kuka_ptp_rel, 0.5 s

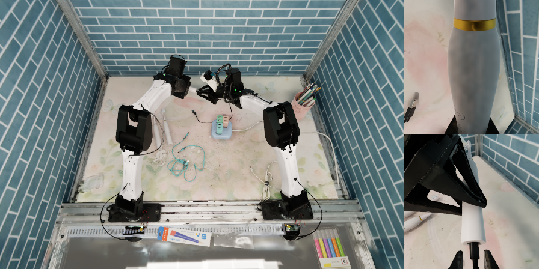R joints 23 136 102 5 -44 -19, 523 40 128, 31 88 -36, 94 -35 -5, 21. L joints -19 127 110 -34 3 -84, 545 104 135, 57 -26 -78, 69 -35 63, 23. Camera -157 50 930, 49 -2 -87, -2 -100 1

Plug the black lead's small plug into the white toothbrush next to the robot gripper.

R: PTP_REL {A1 -1.23, A2 -5.56, A3 -1.45, A4 -5.32, A5 0.10, A6 -0.15}
R: GRIP(21.1)
L: PTP_REL {A1 -0.02, A2 0.49, A3 0.93, A4 -1.00, A5 0.10, A6 -0.36}
L: GRIP(0.0)
